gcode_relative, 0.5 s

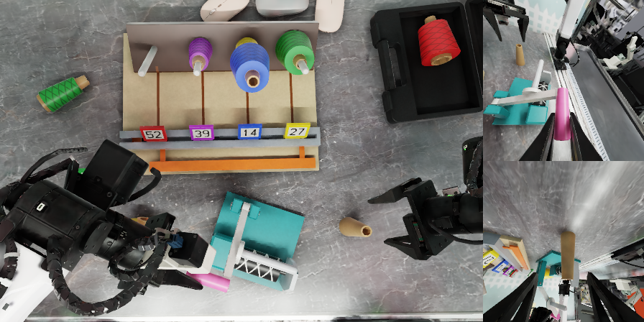R 235 -273 105, -13 47 -87, -94 -34 -4, 69. L 167 42 202, -46 -76 -46, -87 29 40, 19. Camera 278 -4 719, 10 -3 -99, 0 -100 3

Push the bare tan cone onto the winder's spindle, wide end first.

T1 G91 G1 X-0.4 Y-0.3 Z0.0 A0.0 B0.0 C0.1 S68.0
T2 G91 G1 X0.0 Y0.0 Z0.0 A0.0 B0.0 C0.0 S12.8
